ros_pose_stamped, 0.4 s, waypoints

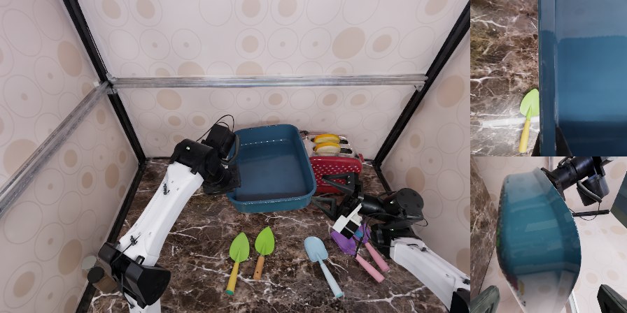R 337 -149 318, 31 94 9, 5 -12 99, 88. L 369 103 284, 33 -27 -90, 4 -95 30, 3. Camera -50 65 847, 70 4 -72, 3 -100 -2
right_pose: {position: {x: 0.3374, y: -0.1488, z: 0.3183}, orientation: {x: 0.135, y: 0.659, z: 0.735, w: 0.088}}
right_gripper: {position: 0.0876}
left_pose: {position: {x: 0.3685, y: 0.1034, z: 0.2841}, orientation: {x: 0.975, y: 0.045, z: 0.165, w: 0.145}}
left_gripper: {position: 0.0031}

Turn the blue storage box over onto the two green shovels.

right_pose: {position: {x: 0.3552, y: -0.1116, z: 0.3119}, orientation: {x: 0.149, y: 0.654, z: 0.738, w: 0.081}}
right_gripper: {position: 0.0882}
left_pose: {position: {x: 0.3684, y: 0.1035, z: 0.2843}, orientation: {x: 0.975, y: 0.045, z: 0.165, w: 0.145}}
left_gripper: {position: 0.0000}
